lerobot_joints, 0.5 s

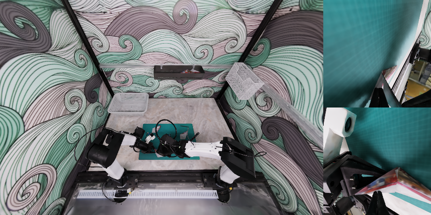R joints 63 101 52 -3 -11 79, 163 86 55, 11 62 -77, -16 -76 -63, 0. L joints -18 98 31 -15 54 -10, 173 103 16, -18 -79 -58, -12 -57 81, 0. Camera -58 59 800, 65 0 -76, 0 -100 0
{"right_j1.pos": 63.1, "right_j2.pos": 101.2, "right_j3.pos": 51.6, "right_j4.pos": -2.8, "right_j5.pos": -10.9, "right_j6.pos": 78.8, "right_grip.pos": 0, "left_j1.pos": -17.8, "left_j2.pos": 98.4, "left_j3.pos": 30.6, "left_j4.pos": -15.0, "left_j5.pos": 53.9, "left_j6.pos": -9.6, "left_grip.pos": 0}

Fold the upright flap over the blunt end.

{"right_j1.pos": 61.8, "right_j2.pos": 101.3, "right_j3.pos": 40.9, "right_j4.pos": 7.6, "right_j5.pos": -10.6, "right_j6.pos": 78.4, "right_grip.pos": 0, "left_j1.pos": -17.8, "left_j2.pos": 98.9, "left_j3.pos": 30.1, "left_j4.pos": -15.7, "left_j5.pos": 51.7, "left_j6.pos": -9.1, "left_grip.pos": 0}
